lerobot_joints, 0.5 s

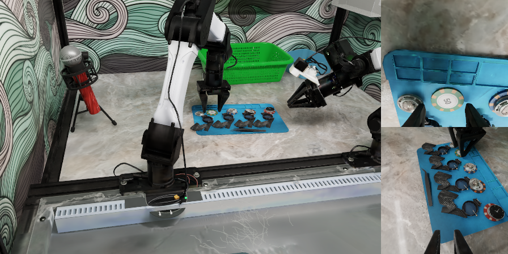R joints 20 59 22 -12 -39 -33, 203 -123 92, 28 76 -59, 93 -36 -1, 18. L joints -32 122 91 -60 0 -32, 333 94 24, -2 2 -100, -1 -100 -2, 48. Camera -662 364 557, 84 -17 -51, -18 -98 2
{"right_j1.pos": 19.6, "right_j2.pos": 58.5, "right_j3.pos": 22.2, "right_j4.pos": -11.7, "right_j5.pos": -38.6, "right_j6.pos": -33.2, "right_grip.pos": 19, "left_j1.pos": -32.2, "left_j2.pos": 122.1, "left_j3.pos": 90.9, "left_j4.pos": -60.0, "left_j5.pos": 0.0, "left_j6.pos": -32.1, "left_grip.pos": 51}

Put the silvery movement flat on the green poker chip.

{"right_j1.pos": 19.6, "right_j2.pos": 58.5, "right_j3.pos": 22.2, "right_j4.pos": -11.7, "right_j5.pos": -38.6, "right_j6.pos": -33.2, "right_grip.pos": 18, "left_j1.pos": -29.7, "left_j2.pos": 117.6, "left_j3.pos": 91.8, "left_j4.pos": -65.0, "left_j5.pos": 0.5, "left_j6.pos": -55.7, "left_grip.pos": 51}
